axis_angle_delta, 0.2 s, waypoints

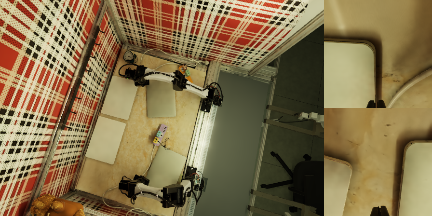R 501 -277 57, 3 -1 -100, -95 -31 -2, 3. L 306 370 47, -15 -7 -99, 98 -16 -14, 2. Camera 253 89 1406, 5 -17 -98, -96 -26 0

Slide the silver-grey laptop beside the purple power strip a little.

right position: 0.0 -0.1 -0.4; rotation: -0.03 1.00 -0.09 0.7; gripper: 0.3
left position: 1.6 1.7 -0.2; rotation: 0.65 -0.76 -0.03 6.6; gripper: 0.3
